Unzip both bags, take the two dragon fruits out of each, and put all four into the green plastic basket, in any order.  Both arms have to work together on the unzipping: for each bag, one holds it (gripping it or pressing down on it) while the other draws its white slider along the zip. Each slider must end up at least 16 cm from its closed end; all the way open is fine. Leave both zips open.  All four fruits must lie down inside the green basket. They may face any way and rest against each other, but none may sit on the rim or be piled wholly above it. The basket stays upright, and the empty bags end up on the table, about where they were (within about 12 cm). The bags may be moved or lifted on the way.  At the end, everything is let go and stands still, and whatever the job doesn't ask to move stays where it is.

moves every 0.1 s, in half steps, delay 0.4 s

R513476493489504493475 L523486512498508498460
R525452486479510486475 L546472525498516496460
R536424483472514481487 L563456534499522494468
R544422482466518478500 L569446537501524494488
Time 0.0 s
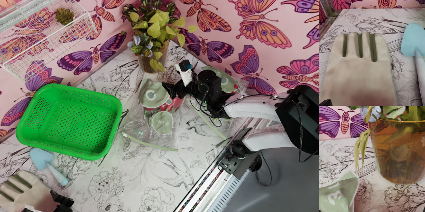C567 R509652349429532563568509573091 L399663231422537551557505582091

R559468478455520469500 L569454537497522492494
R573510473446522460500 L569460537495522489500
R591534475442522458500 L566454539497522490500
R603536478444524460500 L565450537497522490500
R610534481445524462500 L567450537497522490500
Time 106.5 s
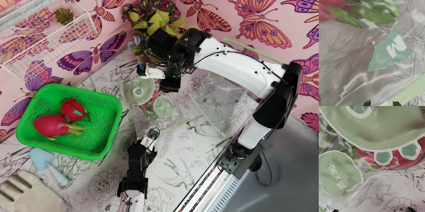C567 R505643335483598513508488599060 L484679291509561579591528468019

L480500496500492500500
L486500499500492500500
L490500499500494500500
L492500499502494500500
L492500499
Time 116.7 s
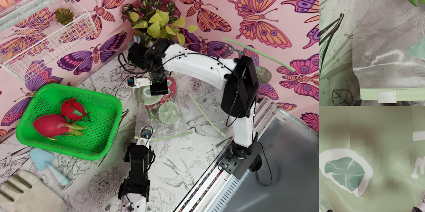C567 R499659341506598517490484598070 L477678287489564576595528490035

R543608454467502471500 L506502519504504500494
R541608454467500471500 L507502515504504500494
R541608454467500471500 L505498511502504500494
R541608454467500471500 L503496506502502500494
R543608454467500471500 L502496504502500500494
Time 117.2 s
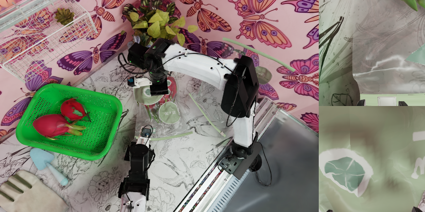C567 R499659341506598517490484598070 L477678289490564576595528489028

R543608454467502471500 L500498502500500500494
R543608454467502471500 L500498502500500500494
R543608454467502471500 L500498502502500500495
R541608454467500471500 L500500502500500500495
R541608454467500471500 L500498502500500500507
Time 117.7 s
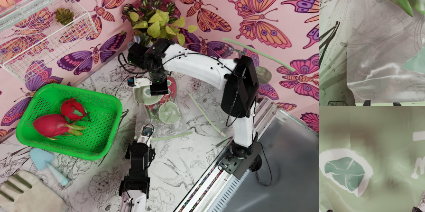C567 R499659341506598517490484598070 L478678290492563577595528487019

R541608454467500471500
R543608454467500471500
R541608454467500471500
R541608454467500471500
R543608454467502471500
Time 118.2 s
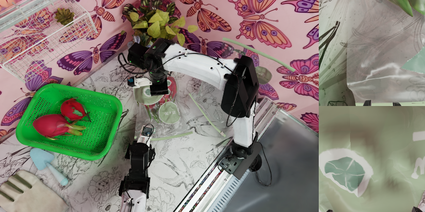C567 R499659341506598517490484598070 L478678290492563577595528487018

R541608454467500471500
R543608454467500471500
R543608454467500471500 L514498503
R543608454467502471500 L528498503
R541608454467500471500 L540498504
R541608454467500471500 L546498505
R543608454467500471500 L546498505
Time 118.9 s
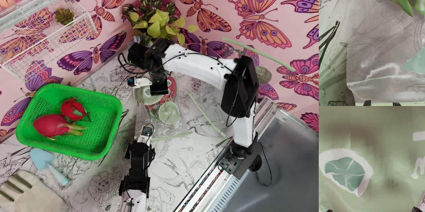C567 R499659341506598517490484598070 L478678290492564577595528487018

R543608454467502471500 L540498504
R543608454467502471500 L532500503
R543608454467500471500 L522500502
R543608454467500471500 L518500502
R543608454467500471500 L518500502
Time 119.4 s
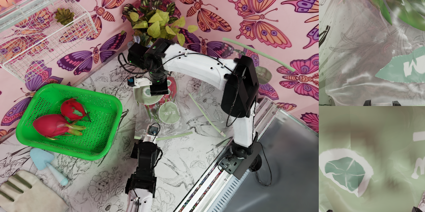C567 R499659341506598517490484598070 L484678291492564577595528487018

R541608454467500471500 L520500502
R543608454467500471500 L522500502
R543608454467502471500 L520500502
R543608454467500471500 L514502501
R543608454467500471500 L508502501
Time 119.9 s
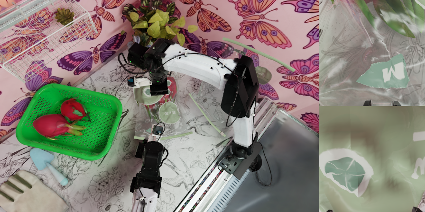C567 R499659341506598517490484598070 L488678291492564577595528487018

R541608454467500471500 L504502502
R543608454467502471500 L504502500
R543608454467502471500 L504502502
R543608454467500471500 L504502502
R543608454467500471500 L504502502
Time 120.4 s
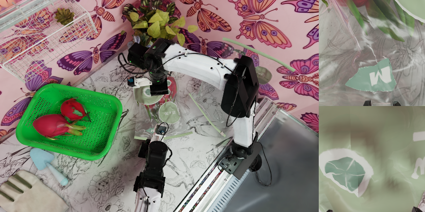C567 R499659341506598517490484598070 L491678291492564577595528487018

R543608454467500471500
R543608454467500471500 L522502502
R543608454467500471500 L544500504504500500500
R541608454467500471500 L560500506
R543608454467500471500 L566500505
R543608454467502471500 L564502504
R543608454467500471500 L562502504
R543608454467500471500 L562502504504500500500
R543608454467500471500 L562504504
R543608454467502471500 L560504504
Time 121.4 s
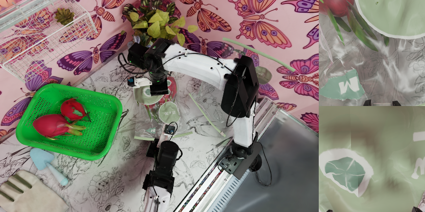C567 R499659341506598517490484598070 L500677292492563578595528487018

R543608454467502471500 L560504504
R543608454467500471500 L554506503
R543608454467500471500 L546506503502498500500
R543608454467500471500 L536508502
R541608454467502471500 L522508498
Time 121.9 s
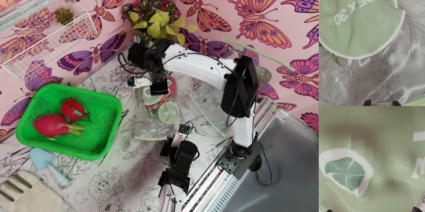C567 R499659341506598517490484598070 L513677293493561579595528487018

R541608454467502471500 L516508498
R543608454467502471500 L512510497
R543608454467500471500 L514510497
R543608454467500471500 L514510497
R543608454467500471500 L512510497
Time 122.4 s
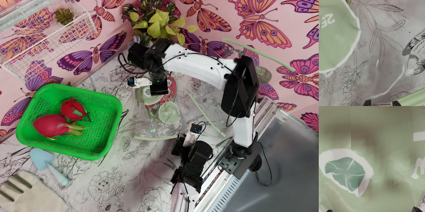C567 R499659341506598517490484598070 L522676294494560580595528486018

R543608454467502471500 L513510495
R541608454467502471500 L509510495
R543608454467502471500 L502510496
R543608454467500471500 L496512496
R543608454467500471500 L495512493
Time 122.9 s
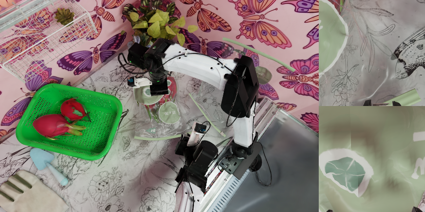C567 R499659341506598517490484598070 L526676294494560580595528486018

R543608454467500471500 L493512493
R543608454467502471500 L492510495
R543608454467502471500 L492512495
R543608454467502471500 L494510495
R543608454467500471500 L494510495
R543608454467500471500 L494510495
R543608454467500471500 L494510495
R543608454467502471500 L494510495
R543608454467502471500 L494510495
R543608454467502471500 L494510495
R541608454467500471500 L494510495
R543608454467500471500 L494510495
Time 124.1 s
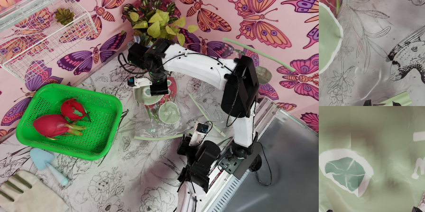C567 R499659341506598517490484598070 L528676294494559580595528487018

R543608454467500471500 L494510495
R541608454467502471500 L494510495
R543608454467502471500 L494510495
R531582467476502478500 L494508495498502502515
R522558480483500486500 L494508495498502502515
R513534491493500491500 L496506496498502500510
R504510504500500498500 L500490498
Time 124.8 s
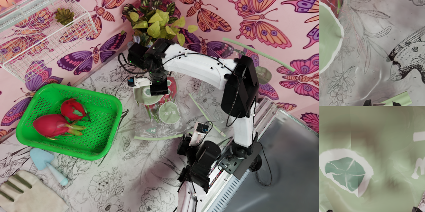C567 R499659341506598517490484598070 L528676294493559580595528487018

R506486505500500498500 L508466481505508509500
R504458504 L510448461508514519500
R506432503500502502500 L507432452513518529526
R510416501500504504500 L506416458519522534526
R525418492499508508500 L494422479522522536513
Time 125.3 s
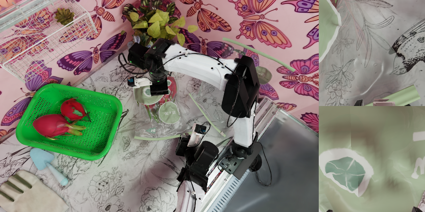C567 R499659341505598517490483598070 L526680293491561579595530487033

R537414488501512514500 L480432496526522537500
R546408484503516526500 L474442503526524539500
R552396485506522539500 L469442509526524539500
R553396489507526547500 L468434515528526539500
R543400492509526551500 L466434515530526539500
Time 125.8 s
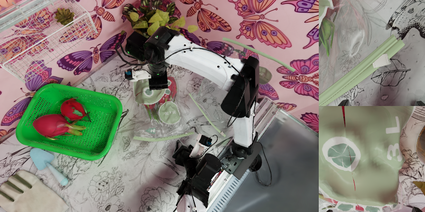C567 R498648342502598519490481598070 L524677284488558580584549477058

R533408495509526553500 L471436513530526539500
R529412495509526553500 L473438511530526539500
R528410497509526555500 L473438509528528541500
R528406497509526555500 L475440510528528541500
R528404497509524555500 L477442510528530541500
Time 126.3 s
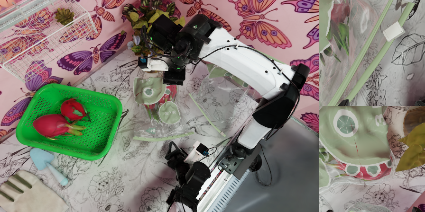C567 R509630338485596524506477597070 L515677282486549586563571470058

R527404495509524555500 L481442510528532539500
R529406495509524555500 L483442510528534539500
R529404495511524555500 L485446511528534539500
R529402495511524555500 L499452512523528526500
R528400497510524557500 L513458511521522514500
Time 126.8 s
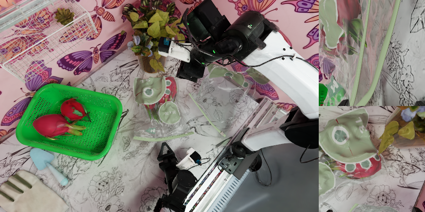C567 R517615336463587533527476593070 L505676280485539591536588469058

R530400497510522557500 L523464510516516506500
R530400497510522557500 L523470508512512499500
R527404495511520553500 L520478506510510499500
R520412496511518549500 L520480506508510497500
R518422498510514543500 L516482504508508497500
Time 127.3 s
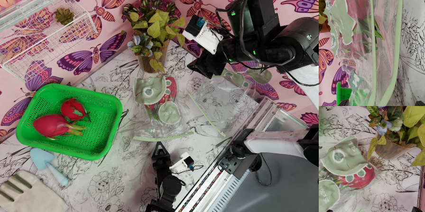C567 R525599334446571545547481586070 L499672281489529595515595473058

R510442503507510533500 L512488501504506496500
R508448505507508529500 L506494501
R506450503508508525500
R510448501510508525500
R510448499512508525500
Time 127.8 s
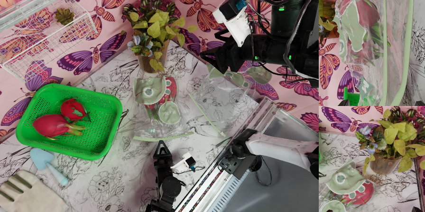C567 R531586332437554555561491579070 L501669282493525597513596476058

R510450501512506523500
R510452501510506521500
R508456503510506521500
R508454503510506521500
R506456501510504519500
